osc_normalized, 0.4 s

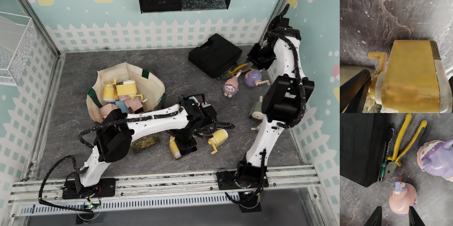R 466 -396 168, 39 15 -91, -54 -77 -36, 31. L 141 -61 68, -3 11 -99, -94 -35 -1, 83. Camera -158 1 873, 49 -3 -87, -6 -100 0

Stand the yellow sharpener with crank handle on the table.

[0.000, 0.000, 0.000, 0.000, 0.000, 0.000, 0.34, -0.002, -0.004, 0.042, -0.005, -0.002, 0.000, -1.00]
